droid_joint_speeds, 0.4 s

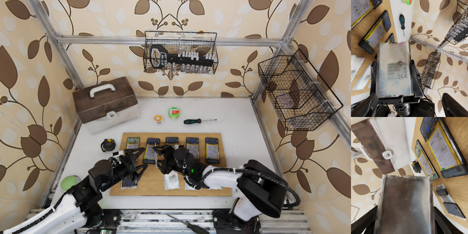R joints 55 88 34 35 -3 109, 239 51 143, 50 80 -33, -46 -8 -89, 71. L joints -43 33 15 5 3 -108, 200 98 192, 66 -71 -24, 40 6 91, 84. Camera -123 -33 894, 61 0 -79, 0 -100 1

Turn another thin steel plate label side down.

[0.50, 0.35, 0.84, -1.70, 0.90, -0.52, 0.27, 0.29, 0.71, 0.80, -1.18, -0.12, 0.94, 0.07]
